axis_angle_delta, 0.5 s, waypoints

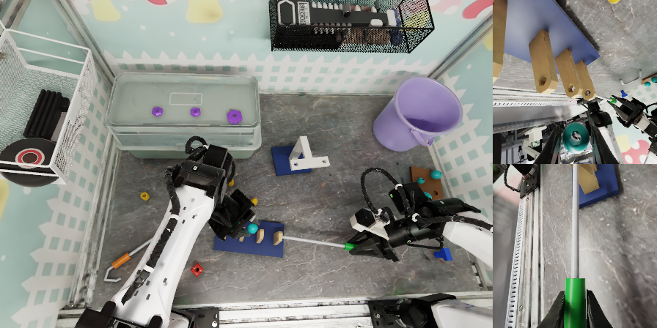R 171 -157 83, -22 73 -64, 87 -15 -47, 19. L 222 126 150, -23 -59 -78, 68 -67 30, 25. Camera 127 179 750, 40 -8 -91, -4 -100 7

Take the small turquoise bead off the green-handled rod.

right position: 0.0 0.0 0.0; rotation: 0.95 0.22 -0.20 0.2; gripper: 0.0
left position: 0.7 -2.1 1.8; rotation: -0.27 -0.72 -0.64 29.8; gripper: 0.0
